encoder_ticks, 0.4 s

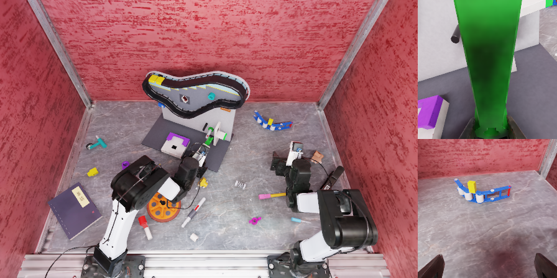R joints 1 90 21 48 5 4, 388 -318 99, 93 -8 -35, -9 -100 -1, 91. L joints -38 126 50 54 -20 11, 428 29 32, 89 -30 -35, -41 -86 -30, 30. Camera -132 21 962, 57 -3 -82, -1 -100 3
2065,3068,2282,2595,2109,2090,91,1611,3476,2611,2666,1824,2173,30

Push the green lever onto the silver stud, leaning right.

2065,3068,2282,2595,2109,2090,91,1620,3489,2665,2691,1830,2164,0
